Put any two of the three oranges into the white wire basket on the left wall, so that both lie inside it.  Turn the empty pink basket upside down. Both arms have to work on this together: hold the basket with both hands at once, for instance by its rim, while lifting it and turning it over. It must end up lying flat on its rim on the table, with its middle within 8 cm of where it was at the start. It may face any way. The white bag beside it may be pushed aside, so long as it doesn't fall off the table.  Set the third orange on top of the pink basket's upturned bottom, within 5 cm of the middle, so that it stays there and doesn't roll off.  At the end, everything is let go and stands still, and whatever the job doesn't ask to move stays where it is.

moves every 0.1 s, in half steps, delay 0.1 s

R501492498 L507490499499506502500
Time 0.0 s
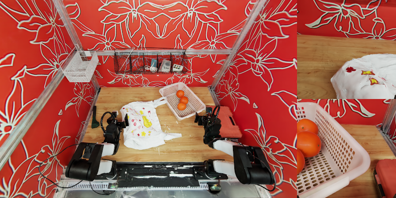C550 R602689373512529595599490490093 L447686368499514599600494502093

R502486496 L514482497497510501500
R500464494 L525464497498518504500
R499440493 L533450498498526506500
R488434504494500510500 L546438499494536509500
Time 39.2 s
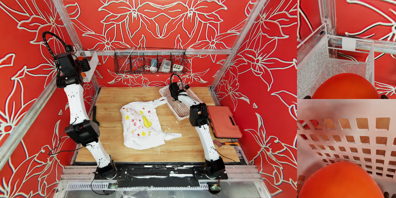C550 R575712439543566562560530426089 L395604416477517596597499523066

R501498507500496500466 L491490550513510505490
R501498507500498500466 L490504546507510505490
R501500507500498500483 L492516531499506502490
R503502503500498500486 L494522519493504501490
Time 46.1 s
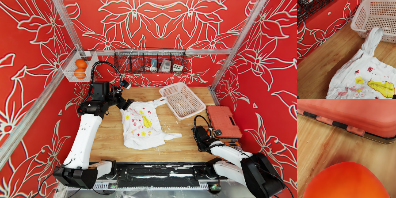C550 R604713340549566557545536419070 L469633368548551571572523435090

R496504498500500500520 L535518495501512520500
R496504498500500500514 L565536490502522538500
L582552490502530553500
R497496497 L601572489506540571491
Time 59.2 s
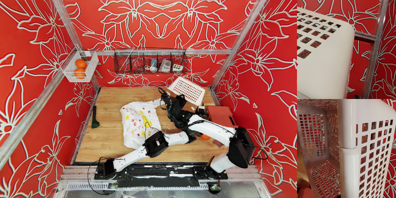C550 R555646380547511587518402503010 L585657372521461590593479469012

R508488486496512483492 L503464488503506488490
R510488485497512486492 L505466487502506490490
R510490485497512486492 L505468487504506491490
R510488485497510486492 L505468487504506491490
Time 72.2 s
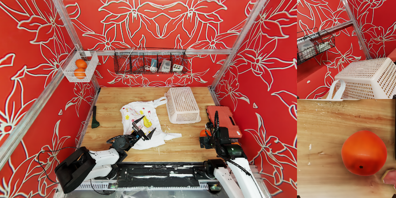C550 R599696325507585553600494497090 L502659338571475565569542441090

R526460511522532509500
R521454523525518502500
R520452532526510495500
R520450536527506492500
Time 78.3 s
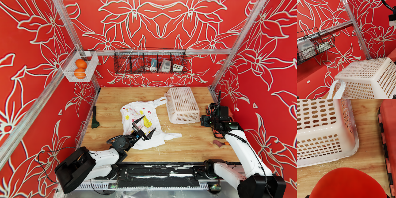C550 R597680358504581558600502491069 L502659338571475565569542441090

R458476615500490496490
R455472626506488496490
R453470638510488496490
R447468647514486497490
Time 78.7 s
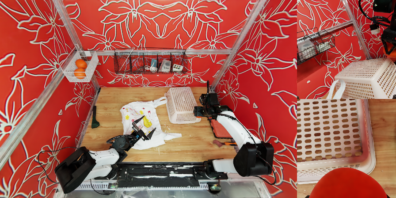C550 R590682375500585552600501499069 L502659338571475565569542441090

R444466650516482498490
R442468649516480498490
R443470641516480498490
R442476632513480499490
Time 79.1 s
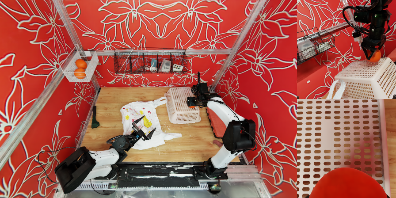C550 R581682398495584554600501508069 L502659338571475565569542441090

R455494600512486498490
R468512573509490499490
R483522541505494498490
R488516534507496499490
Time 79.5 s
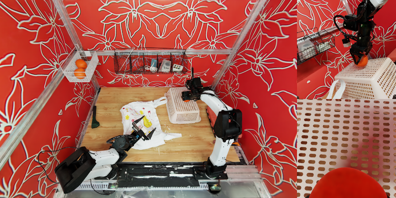C550 R576686409491584554599501514069 L502659338571475565569542441090

R492506531509498499490
R491512527507498499490
R493512523507500499490
R494512519
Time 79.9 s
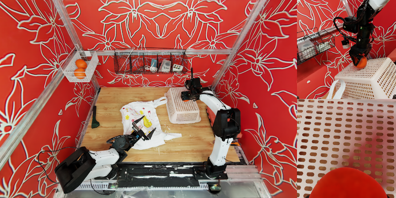C550 R576685411490582556599501515069 L502659338571475565569542441090

R496514516
R495514511
R495514511
R497514507
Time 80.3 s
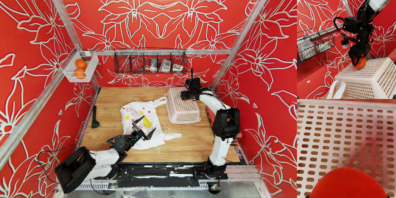C550 R576686413490581558599501515069 L502659338571475565569542441090

R498512504
R500512500
R499512497
R500512496
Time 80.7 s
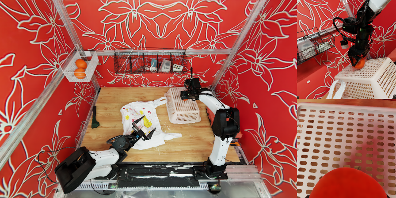C550 R575686414490580559599501515069 L502659338571475565569542441090

R500512496494500498490
R502512496494500498490
R502510496496500500525
R503506499497500501525
R503506497497500501517
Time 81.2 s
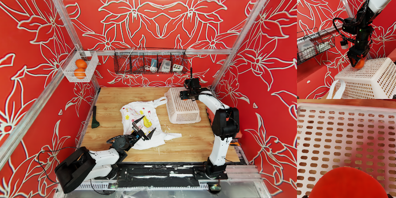C550 R575688414490581558599501515092 L502659338571475565569542441090

R503486499
R505466493506502500500
R505456487508502501500
R509436471508500501500
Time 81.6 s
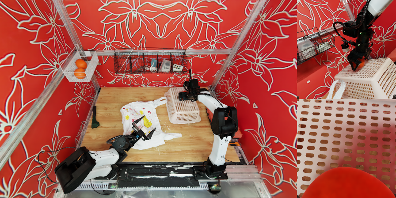C550 R575691413491583556599501515092 L502659338571475565569542441090

R510412459507500503500
R511372440512500503500
R515346426514502502500
R516348414514502503500
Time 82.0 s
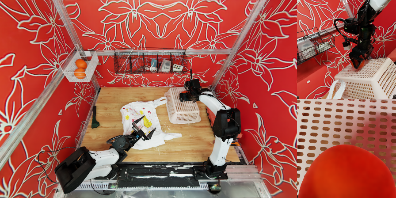C550 R576682406491583555599501515092 L502659338571475565569542441090

R516364407510500502500
R513402419
R512430434
R509454456
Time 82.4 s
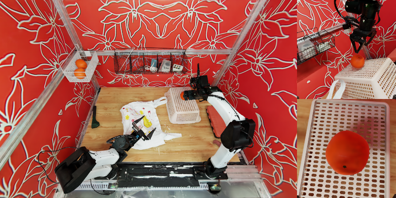C550 R578667396490581558599501516092 L502659338571475565569542441090

R506466470
R504466480
R504462484508502501500
R505460487510502502500
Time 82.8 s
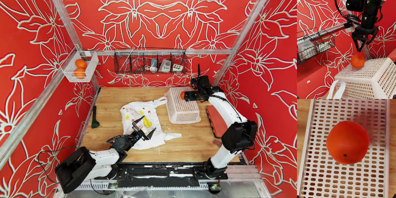C550 R578668394490583555599501516092 L502659338571475565569542441090

R505460487510502502500
R505462489510500502500
R502472494508500501500
R503488499
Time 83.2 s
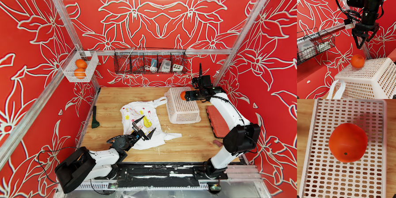C550 R578662392490580559599501516092 L502659338571475565569542441090

hold
R501506503
R501506503
R501504503
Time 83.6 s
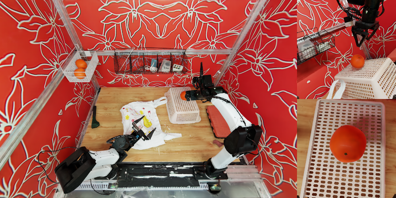C550 R578662392490580559599501516092 L502659338571475565569542441090

R500502504
R500502504
R500502504
R500502504
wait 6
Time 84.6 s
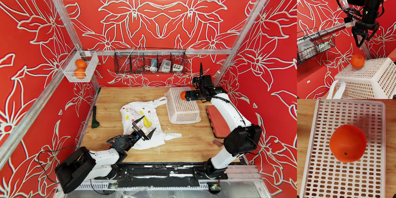C550 R578663392490580559599501516092 L502659338571475565569542441090

hold
hold
hold
hold
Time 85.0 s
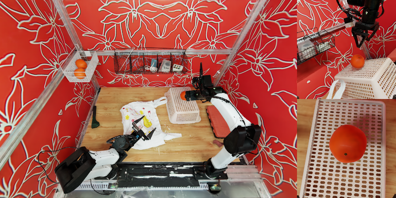C550 R578663392490580559599501516092 L502659338571475565569542441090

hold
hold
hold
hold
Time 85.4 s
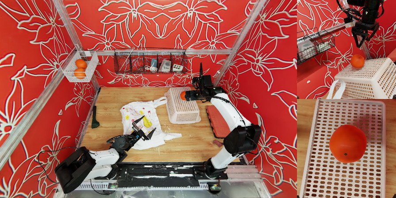C550 R578663392490580559599501516092 L502659338571475565569542441090

hold
hold
hold
hold
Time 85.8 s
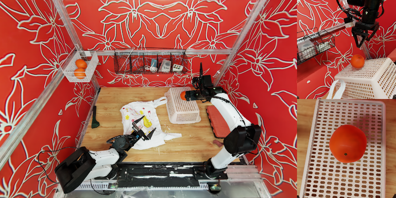C550 R578663392490580559599501516092 L502659338571475565569542441090

done
